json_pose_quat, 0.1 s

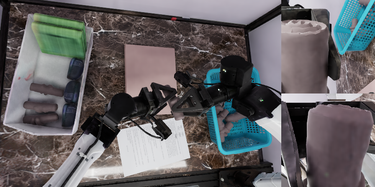R 304 -6 247, -34 91 -24, -24 -33 -91, 36. L 343 5 212, 24 -96 -12, -36 3 -93, 79. Camera 289 202 702, 13 -22 -97, -2 -98 22
{"right": {"position": [0.304, -0.006, 0.247], "rotation": [0.578, -0.787, -0.005, 0.215], "gripper": 0.036}, "left": {"position": [0.343, 0.005, 0.212], "rotation": [0.033, 0.219, -0.715, 0.663], "gripper": 0.079}}

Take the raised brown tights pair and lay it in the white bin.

{"right": {"gripper": 0.000}, "left": {"position": [0.347, 0.003, 0.223], "rotation": [0.029, 0.214, -0.710, 0.671], "gripper": 0.080}}
